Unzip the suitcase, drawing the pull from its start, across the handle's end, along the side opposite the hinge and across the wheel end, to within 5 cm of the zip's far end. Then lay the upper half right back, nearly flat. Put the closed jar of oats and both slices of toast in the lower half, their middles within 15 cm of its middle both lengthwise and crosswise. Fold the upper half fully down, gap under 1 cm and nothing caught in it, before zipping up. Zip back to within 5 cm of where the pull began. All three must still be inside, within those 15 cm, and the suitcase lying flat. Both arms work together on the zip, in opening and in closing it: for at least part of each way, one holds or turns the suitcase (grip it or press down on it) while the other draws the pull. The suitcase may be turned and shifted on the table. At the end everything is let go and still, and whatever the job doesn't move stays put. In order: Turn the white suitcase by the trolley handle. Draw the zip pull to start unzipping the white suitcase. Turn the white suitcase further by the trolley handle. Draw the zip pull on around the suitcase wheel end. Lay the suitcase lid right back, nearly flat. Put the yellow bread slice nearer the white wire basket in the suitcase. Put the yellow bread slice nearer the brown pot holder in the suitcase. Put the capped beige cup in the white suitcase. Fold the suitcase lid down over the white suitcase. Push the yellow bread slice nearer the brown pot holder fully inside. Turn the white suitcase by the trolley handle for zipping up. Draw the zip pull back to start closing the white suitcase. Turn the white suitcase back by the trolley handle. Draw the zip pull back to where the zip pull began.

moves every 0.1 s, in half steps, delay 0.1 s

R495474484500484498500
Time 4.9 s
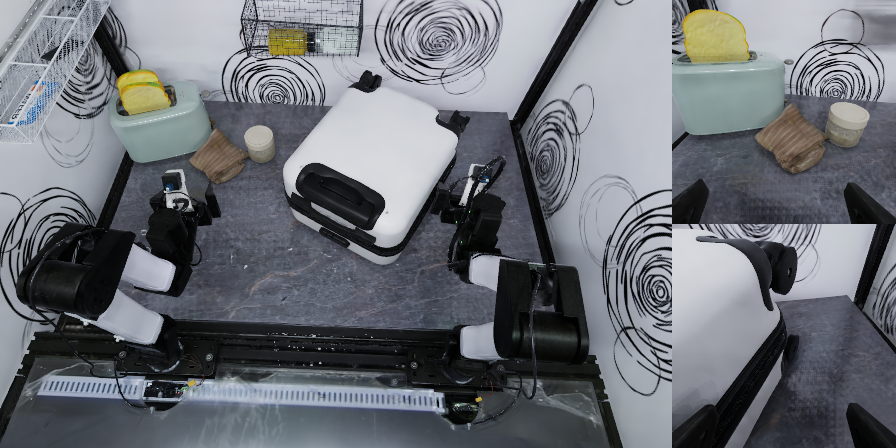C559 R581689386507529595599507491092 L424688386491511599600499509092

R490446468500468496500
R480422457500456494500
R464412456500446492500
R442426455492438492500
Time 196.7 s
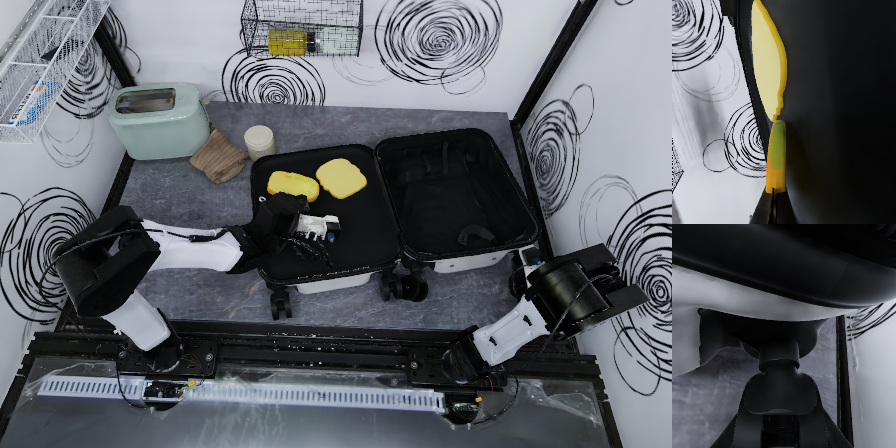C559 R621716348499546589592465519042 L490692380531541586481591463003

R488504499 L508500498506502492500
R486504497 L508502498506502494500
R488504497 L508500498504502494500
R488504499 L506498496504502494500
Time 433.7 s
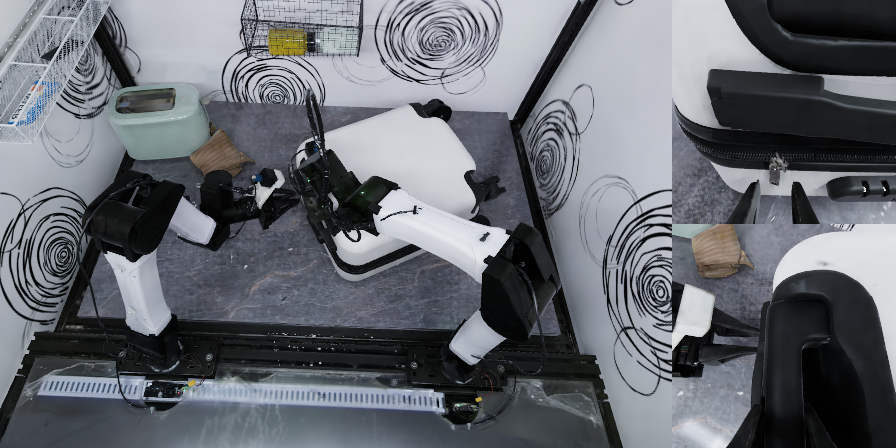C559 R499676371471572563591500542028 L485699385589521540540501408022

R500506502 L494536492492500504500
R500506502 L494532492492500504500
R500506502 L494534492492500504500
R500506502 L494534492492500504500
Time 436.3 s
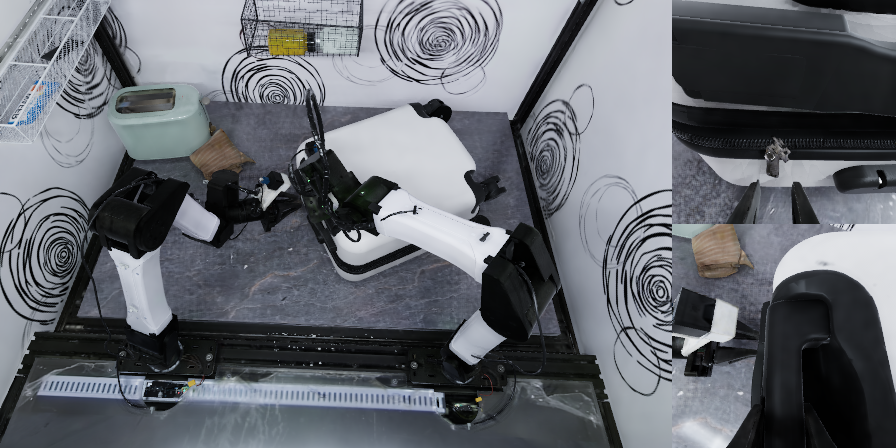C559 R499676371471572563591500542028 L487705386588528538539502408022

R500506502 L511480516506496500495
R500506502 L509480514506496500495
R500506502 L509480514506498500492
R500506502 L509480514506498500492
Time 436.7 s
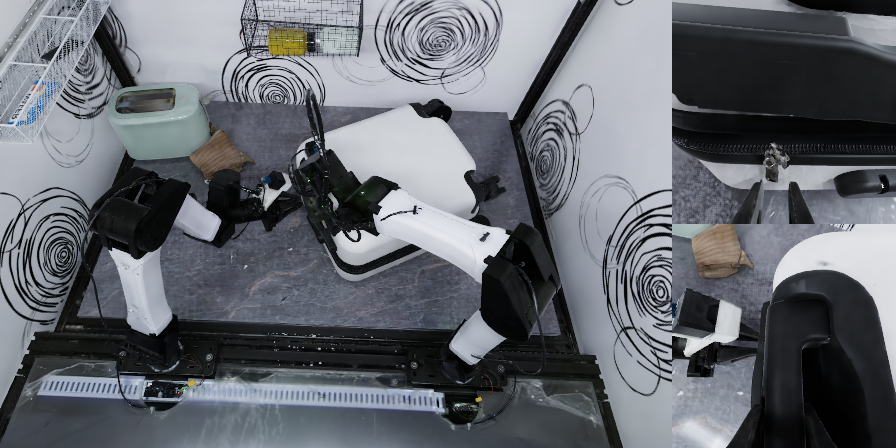C559 R499676371471572563591500542028 L487705386588529538539502408017

R500506502 L509480512506498498493
R500506502 L504484508506498498495
R500506502 L502488504504498498495
R500506502 L500488504504498498495
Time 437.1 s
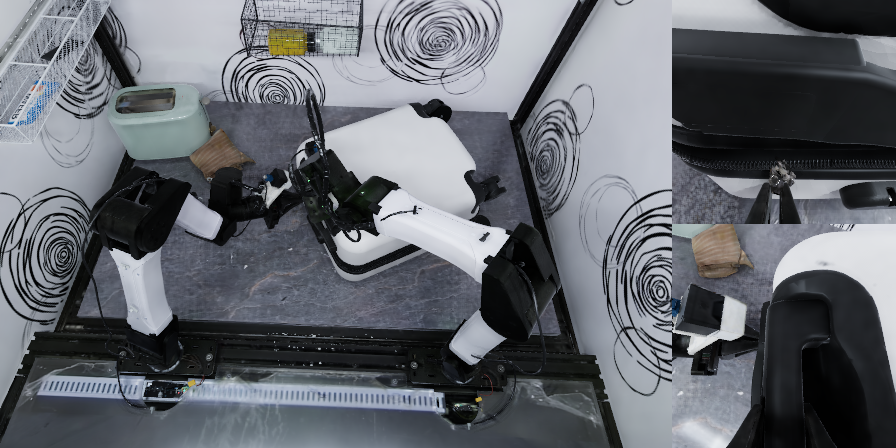C559 R499676371471572563591500542028 L488704387588528539540503408006

R500506502 L500488504504500498495
R500506502 L500488504504500498495
R500506502 L500490504
R500506502 L500488504504500498506
R500506502 L500488504
R500506502 L500490502
R500506502 L500490502
R500506502 L500490502
R500506502 L500490502
R500506502 L500490502
R500506502 L500490502
R500506502 L500490502
R500506502 L500490502
R500506502 L500490502
R500506502 L500492502
R500506502 L502492502
R500506502 L502492500
R500506502 L502492500
R500506502 L502492502500504496500
R500506502 L502492502498508494500
R500506502 L500492506496512492500
R500506502 L500492508494518490500
R500506500 L499494512492522490500
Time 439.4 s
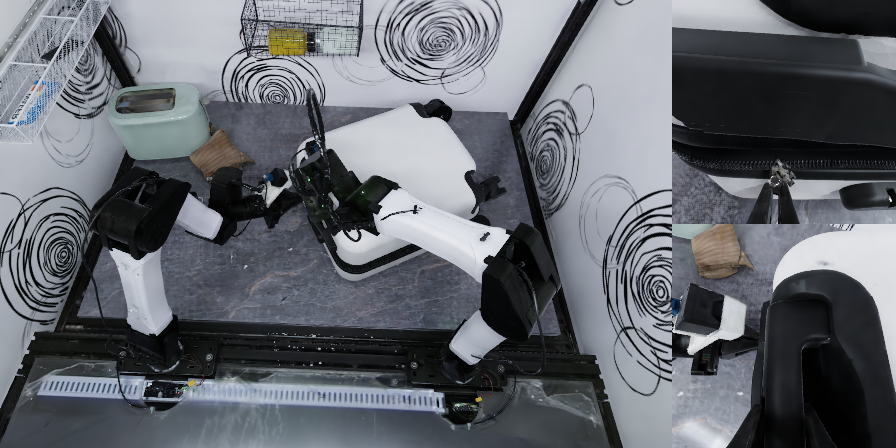C559 R499676371471572563591501541028 L488703388588528539540503408005

R498510498498496496490 L497502512490524490500
R498514496498494494490 L494508510490524492500
R498514494496492494490 L494510510492524492500
R498514494496492494490 L494510508492524494500
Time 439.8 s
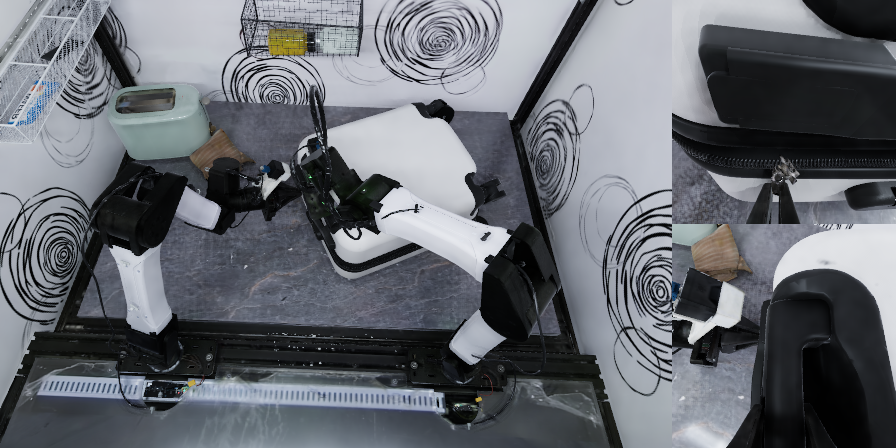C559 R499675372471572563592502540028 L487702391591526533534500406006

R498514492496492494490 L494510506492524494500
R498514492496492494490 L494510504492524494500
R498516492496492494490 L494512502492524494500
R498516490498492494490 L496512500492524494500
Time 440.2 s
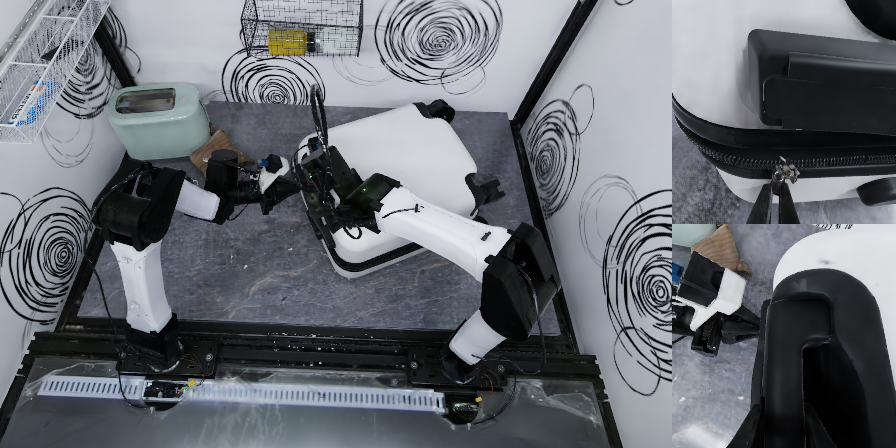C559 R499675372471571564592502540028 L486701394592526528529500404006

R496516490498492494490 L496512498492524494500
R498516490496492494490 L498512496492524494500
R498516492496492494490 L498514494492524494500
R498516490496492494490 L498514492492524494500
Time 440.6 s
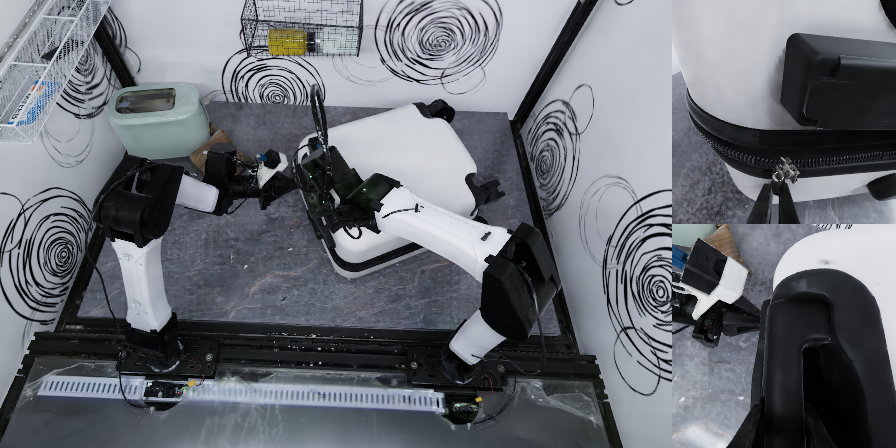C559 R499675372471571564592502540028 L486701396593526524525500403006

R496516490496492494490 L500514490492524494500
R496516490496492494490 L499514488492524494500
R496516490496492494490 L499514488492526494500
R496516490496492494490 L501514486492526492500
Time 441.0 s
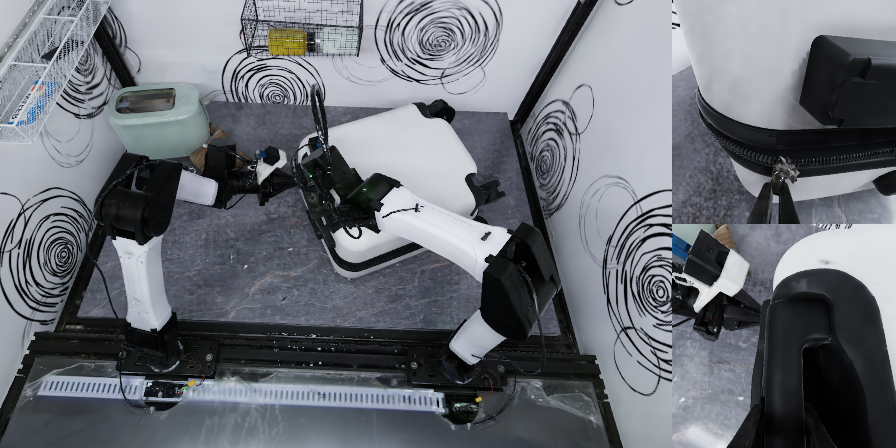C559 R499675372471571564592502540028 L485701398594527521522501402006

R496516490496492494490 L501514486490526492500
R496516490496492494490 L501514484490524492500
R496516490496492494490 L501514484490524492500
R496516490496492494490 L501514484490524490500
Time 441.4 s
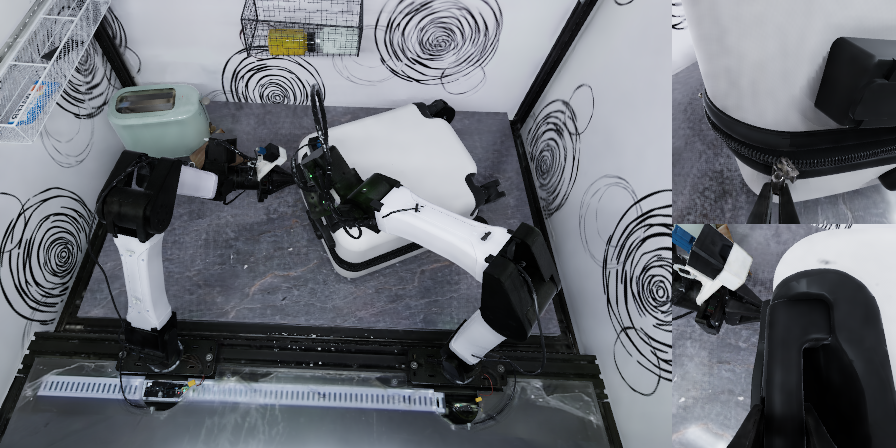C559 R499675372471571564592502540028 L485701400595527517518502402006

R496516490496492494490 L501516484488524491500
R496516490496492494490 L501512486490522490500
R496516490496492494490 L502512490490520490500
R496516490496492494490 L503512488492520490500
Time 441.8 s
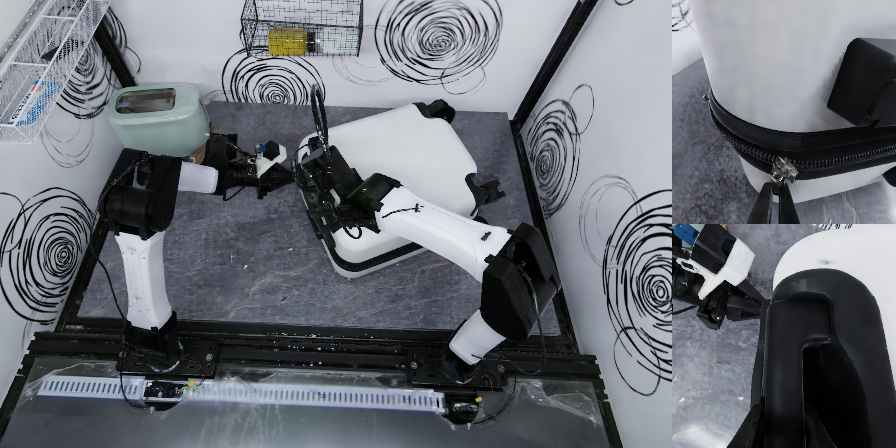C559 R499675372471571564592502540028 L485701401595527515514502401006

R496516490496492494490 L501510486492518490500
R495516488496492494490 L501512484490516490500
R495516488496492494490 L503512482490516490500
R496516490496492494490 L501512482490516490500
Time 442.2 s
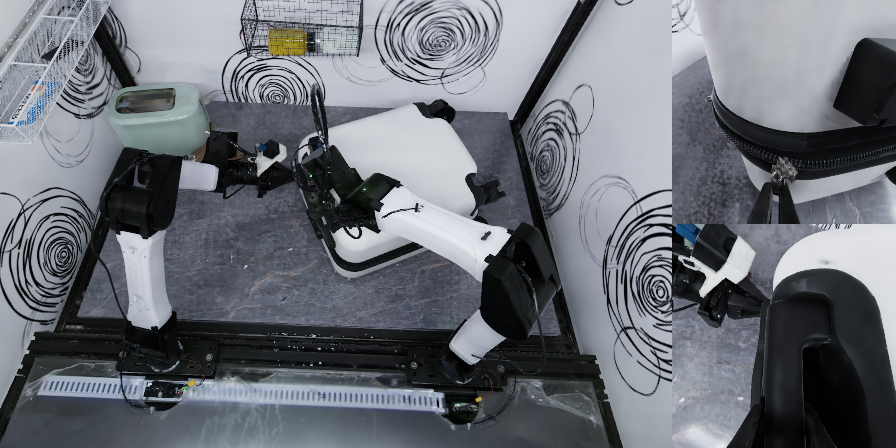C559 R499675372471571564592502539028 L485700402595527514513503401006

R496516490496492494490 L501512482490516490500
R496516490496492494490 L503512480490514492500
R495516488496492494490 L501512478488512495500
R495516488496492494490 L501512478488508495500
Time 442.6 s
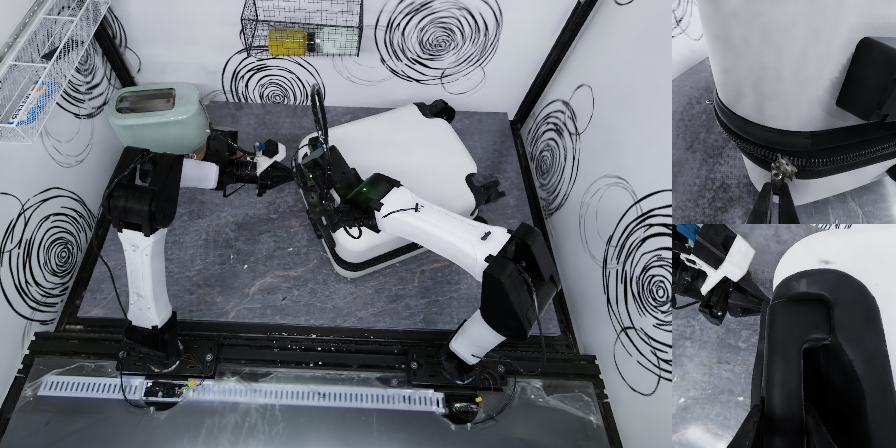C559 R499675372471571564592502539028 L485700402596525511510504401006

R496516490496492494490 L501512478488508497500
R496516490496492494490 L501510478488506497500
R495516488496492494490 L501510480488504499500
R496516490496492494490 L501510484488504499500
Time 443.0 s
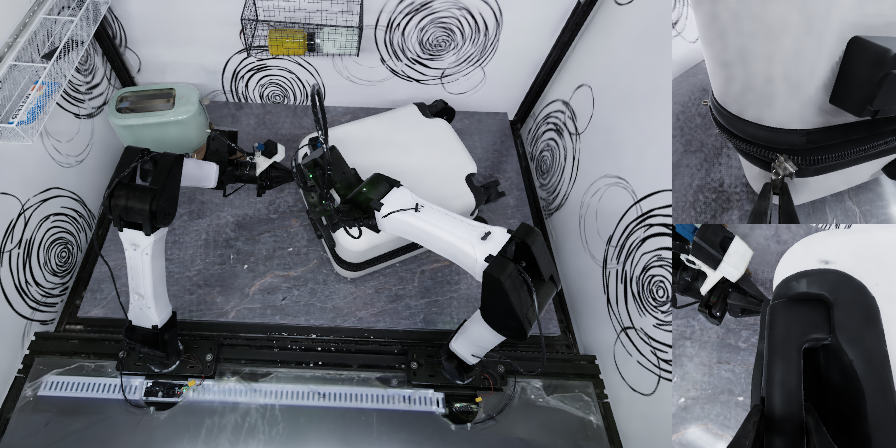C559 R499675372471571564592502539028 L485700402597524508508503400006

R496516490496492494490 L501510484490502498500
R496516490496492494490 L501510486490502500500
R495516488496492494490 L501510488492502500500
R496516490496492494490 L500510490492500500500
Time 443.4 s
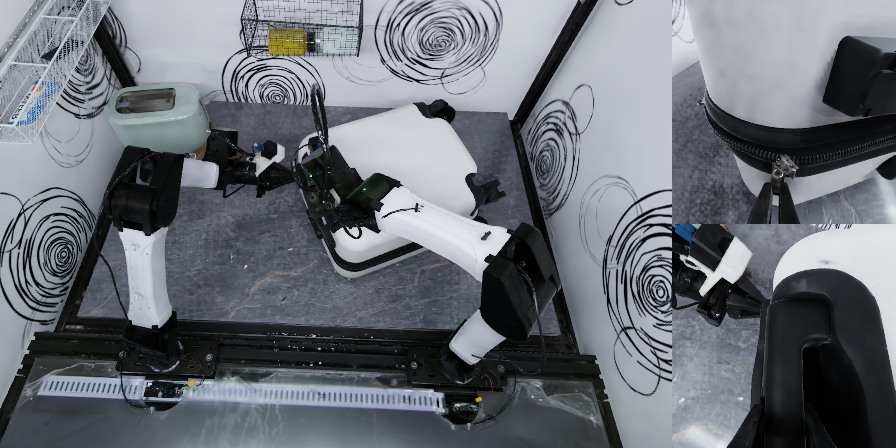C559 R499675372471571564592502539028 L485700401597523507507502400006

R496516490496492494490 L500510494494500500500
R495516488496492494490 L500508496494500502500
R495516488496492494490 L498508498
R496516490496492494490 L498508500
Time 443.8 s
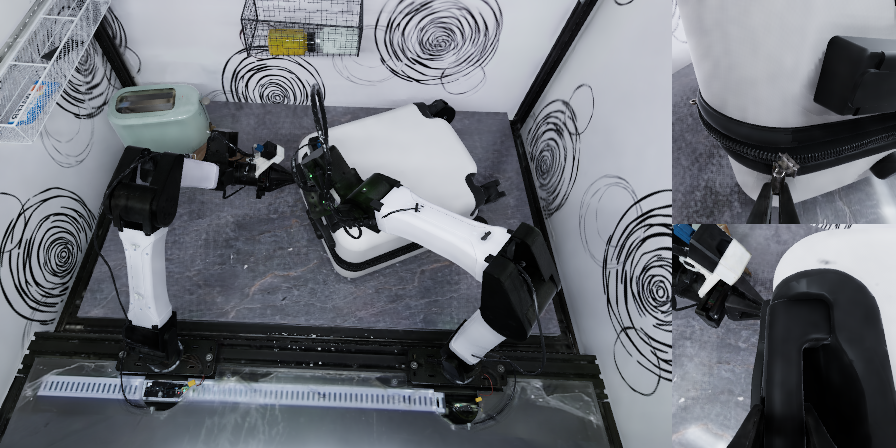C559 R499675372471571564592502539028 L485701400597523506506501400006

R496516490496492494490 L498506502
R495516488496492494490 L500506502
R495516488496492494490 L500506504
R496516490496492494490 L498506504
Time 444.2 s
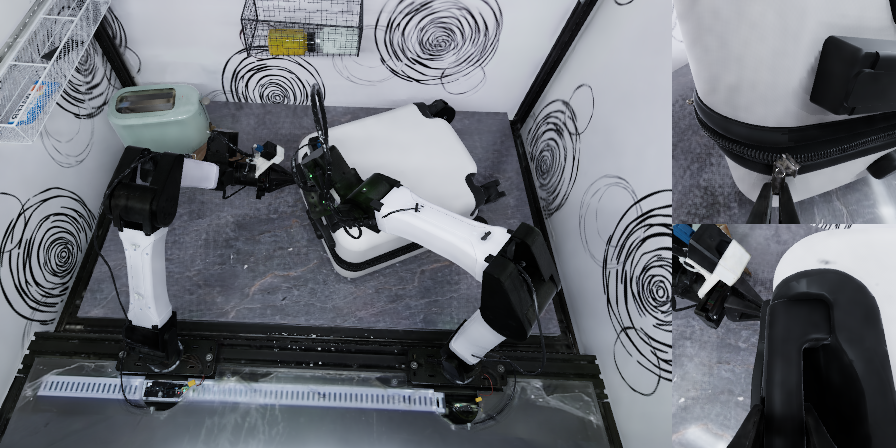C559 R499675372471571564592502539028 L485701400597522505505500400006

R496516490496492494490 L498506506
R495516488496492494490 L498506504
R495516488496492494490 L498506504
R496516490496492494490 L498506504
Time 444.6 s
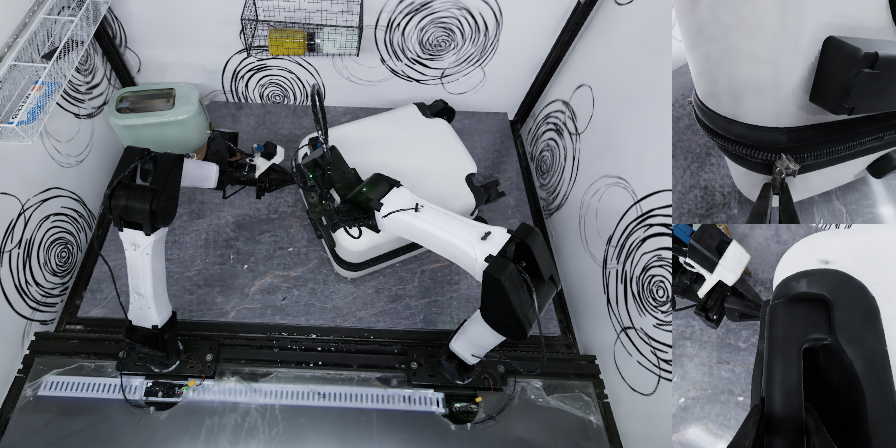C559 R499675372471571564592502539028 L485701399597523505505500400006

R496516490496492494490 L498506504
R495516488496492494490 L498504504498498502500
R496516490496492494490 L498504506498500502500
R495516488496492494490 L500502506496502502500
R495516488496492494490 L500502508
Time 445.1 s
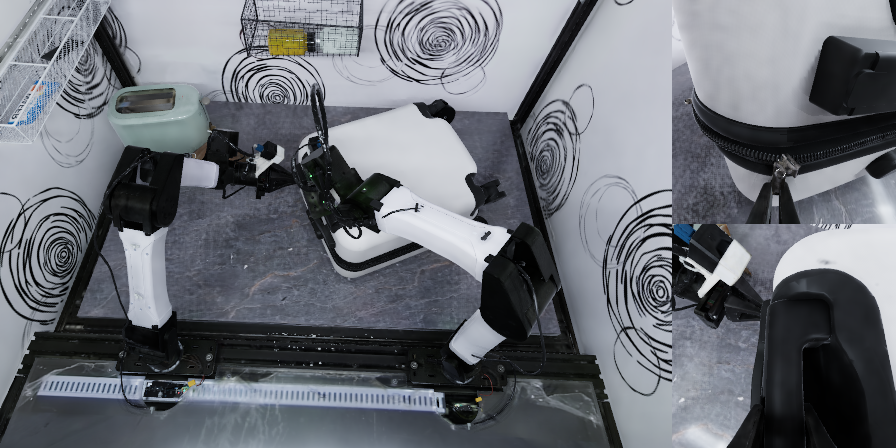C559 R499675372471571564592502539028 L485701399597523504504499400006

R495516488496492494490 L500500510498504500506
R495516488496492494490 L501498512
R495516488496492494490 L503496516502504500500
R495516488496492494490 L503494518
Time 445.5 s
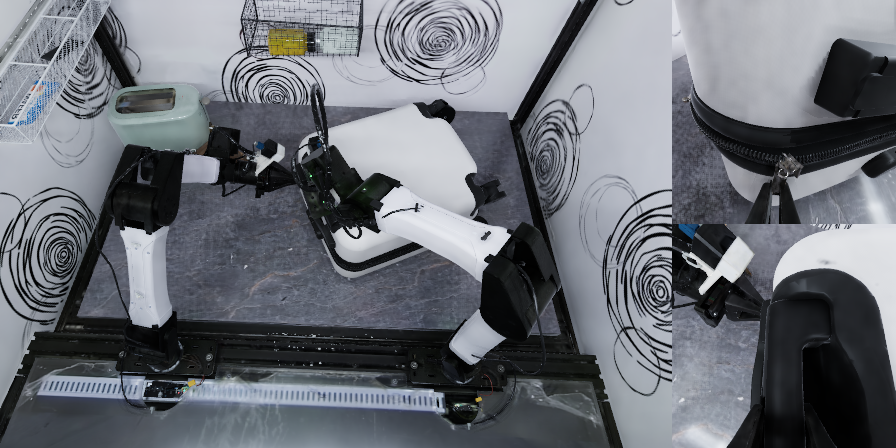C559 R499675372471571564592502539028 L485701399597523501502495400007

R495516488496492494490 L503492520506504500500
R495516488496492494490 L503492522506504500500
R495516488496492494490 L503490522508504500500
R495516488496492494490 L503490522508504500500
